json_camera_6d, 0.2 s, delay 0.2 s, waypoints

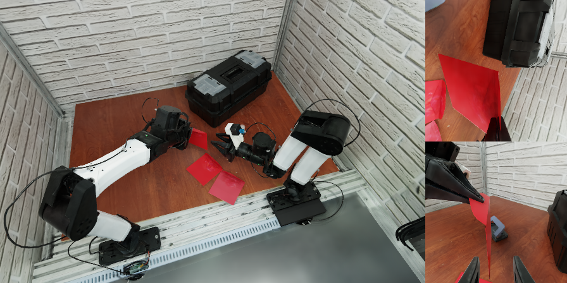R 15 -8 902, -88 -37 30, 47 -71 53, 33. L -84 -45 878, 37 -23 90, 26 -91 -34, 1. Camera 877, 0 -60 -80
{"right": {"position": [0.015, -0.008, 0.902], "rotation": [-0.017, -0.604, -0.797, 0.469, -0.708, 0.527], "gripper": 0.033}, "left": {"position": [-0.084, -0.045, 0.878], "rotation": [-0.892, -0.357, 0.279, 0.258, -0.906, -0.335], "gripper": 0.001}}

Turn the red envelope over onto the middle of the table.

{"right": {"position": [0.016, -0.008, 0.901], "rotation": [-0.021, -0.600, -0.799, 0.474, -0.710, 0.521], "gripper": 0.033}, "left": {"position": [-0.076, -0.064, 0.864], "rotation": [-0.880, -0.379, 0.287, 0.240, -0.875, -0.421], "gripper": 0.000}}
